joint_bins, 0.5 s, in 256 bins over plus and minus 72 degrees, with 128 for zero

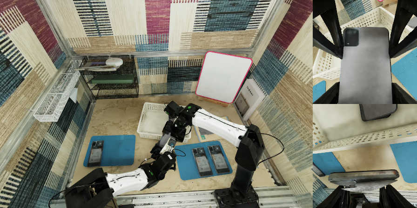R joints 39 105 94 -63 -12 70, 294 -21 159, 5 31 -95, -49 -82 -30, 68. L joints -64 86 35 17 -39 0, 257 13 128, 84 -31 -45, -48 -81 -34, 76. Camera -72 88 879, 65 -7 -76, -14 -99 -2

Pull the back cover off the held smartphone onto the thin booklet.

129 136 144 112 131 134 160 129 130 127 132 129 129 165
